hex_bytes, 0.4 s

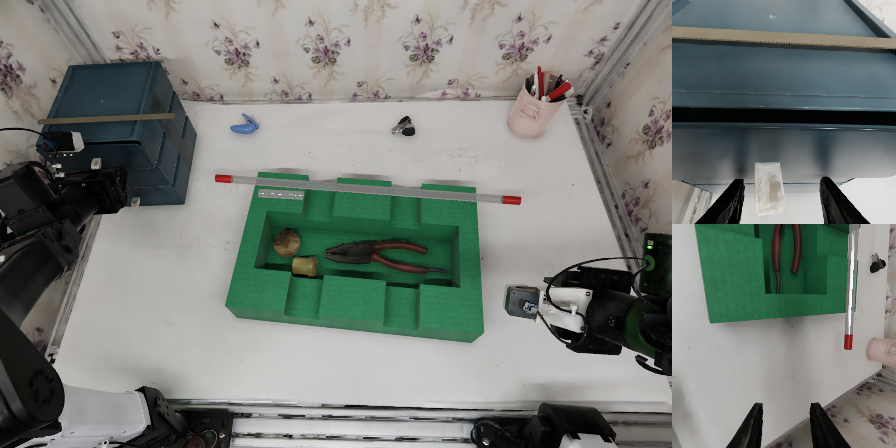R 277 545 172, -19 84 51, 14 -49 86, 32. L -447 588 427, 1 45 89, 100 -5 1, 50. Camera 748, -4 88 47, 100 4 0

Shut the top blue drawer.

800800800800800800A318018018048007F280B6E0
